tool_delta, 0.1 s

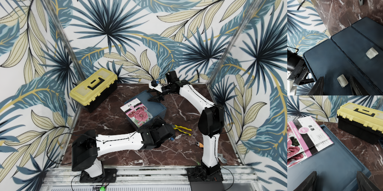R 44 658 531, -90 44 -3, -6 -6 100, 69. L 89 694 371, 14 47 87, -46 81 -37, 42. Camera 894, 1 78 63, 100 -1 0

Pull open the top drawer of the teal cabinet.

R483496507502495507501 L502510504499504501499
